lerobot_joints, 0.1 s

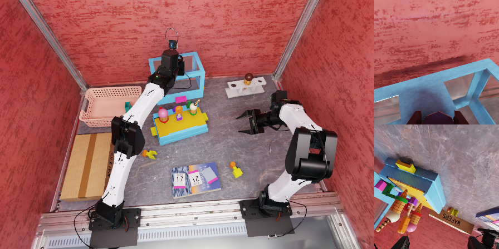R joints -12 97 66 -53 -50 65, 331 -245 127, 24 72 -65, -90 -9 -43, 51. L joints -27 143 142 -19 -16 -6, 638 23 244, 92 -16 -34, -18 -98 -1, 28. Camera -119 4 887, 53 -1 -85, -6 -100 -2
{"right_j1.pos": -11.6, "right_j2.pos": 96.5, "right_j3.pos": 66.2, "right_j4.pos": -52.8, "right_j5.pos": -49.8, "right_j6.pos": 65.4, "right_grip.pos": 58, "left_j1.pos": -27.3, "left_j2.pos": 143.5, "left_j3.pos": 141.5, "left_j4.pos": -19.3, "left_j5.pos": -16.3, "left_j6.pos": -5.9, "left_grip.pos": 31}

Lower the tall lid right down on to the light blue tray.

{"right_j1.pos": -11.6, "right_j2.pos": 96.5, "right_j3.pos": 66.2, "right_j4.pos": -52.8, "right_j5.pos": -49.8, "right_j6.pos": 65.4, "right_grip.pos": 59, "left_j1.pos": -27.3, "left_j2.pos": 142.4, "left_j3.pos": 141.1, "left_j4.pos": -17.0, "left_j5.pos": -16.4, "left_j6.pos": -5.7, "left_grip.pos": 0}
